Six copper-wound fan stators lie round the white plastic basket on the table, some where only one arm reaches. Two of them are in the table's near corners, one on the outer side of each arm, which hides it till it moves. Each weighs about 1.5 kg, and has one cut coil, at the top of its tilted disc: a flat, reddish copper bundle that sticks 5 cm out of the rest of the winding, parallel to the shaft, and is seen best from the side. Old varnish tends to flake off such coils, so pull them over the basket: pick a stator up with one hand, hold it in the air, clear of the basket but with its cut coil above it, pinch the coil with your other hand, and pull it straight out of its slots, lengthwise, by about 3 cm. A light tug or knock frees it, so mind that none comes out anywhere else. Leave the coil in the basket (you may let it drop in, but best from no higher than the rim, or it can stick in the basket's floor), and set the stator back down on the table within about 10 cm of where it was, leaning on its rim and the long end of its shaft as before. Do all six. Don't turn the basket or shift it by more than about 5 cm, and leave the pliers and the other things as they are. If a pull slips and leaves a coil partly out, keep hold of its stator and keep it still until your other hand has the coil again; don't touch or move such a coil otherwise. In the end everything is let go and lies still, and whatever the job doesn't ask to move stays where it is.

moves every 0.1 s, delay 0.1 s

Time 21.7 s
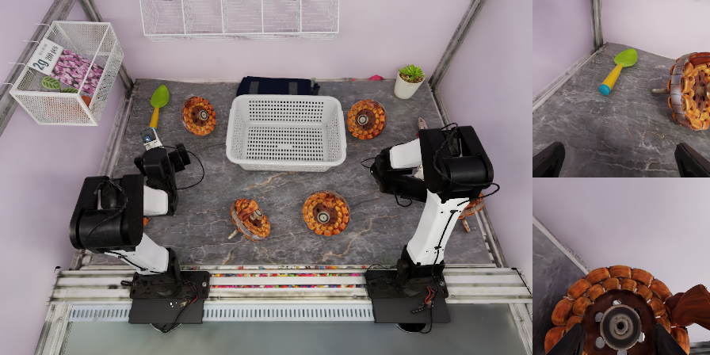C559 R627693354598521494513420441052 L418688391472530591594490532089

R512501505504499499500
R507500505504499500500
R506499506505499500500
R506499504505499499500
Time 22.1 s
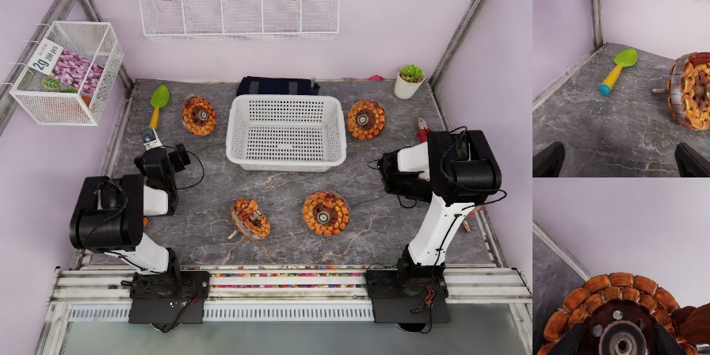C559 R630694354598521494514420441052 L418688391472530591594490532089

R507499502505500499500
R507498500504500499500
R506498500505500499500
R504497500505500499493
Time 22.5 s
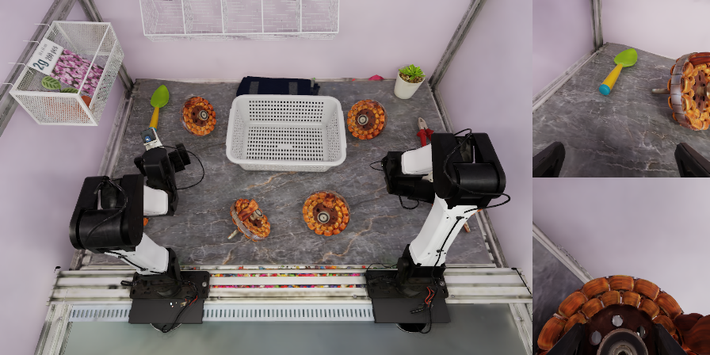C559 R632694353598521493513420441052 L418688391472530591594490532089

R503498502504500500493
R501499503504499500500
R501499503505499500500
R500499502505500499500
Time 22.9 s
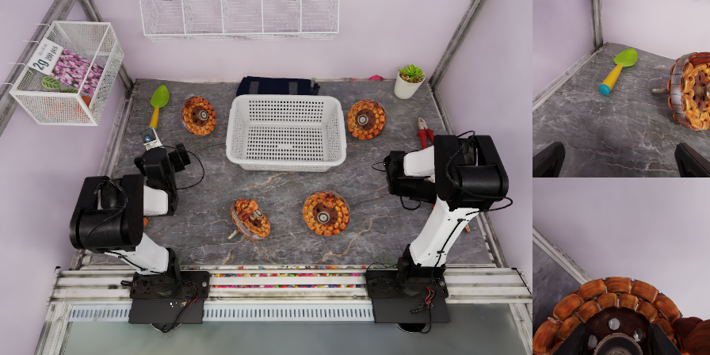C559 R632694353598521493513420442046 L418688391472530591594490532089

R500498503505500499500
R500498502504500500460
R500499502504500500460
R500498502503500499471
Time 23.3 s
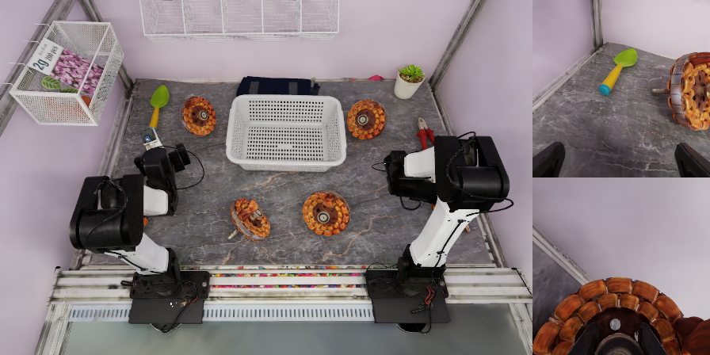C559 R632694353598521494513421440030 L418688391472530591594490532089

R500498502503500499471
R500498502503500499471
R500498502
R500498501
R500498501
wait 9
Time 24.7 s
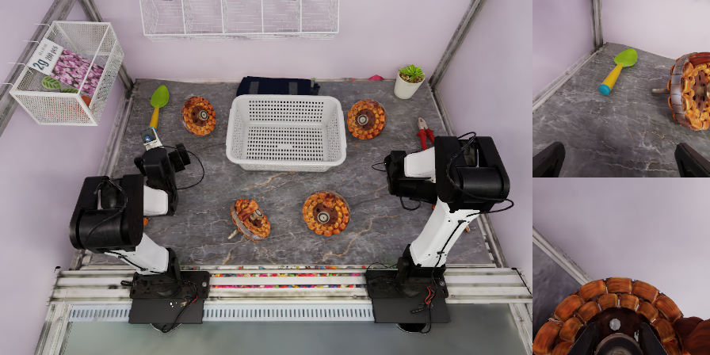C559 R632694353598521494513421440030 L418688391472530591594490532089

hold
R502496501 L508500501496505500460
R503493501 L516501503492510500460
R505487502 L523490506491515501473
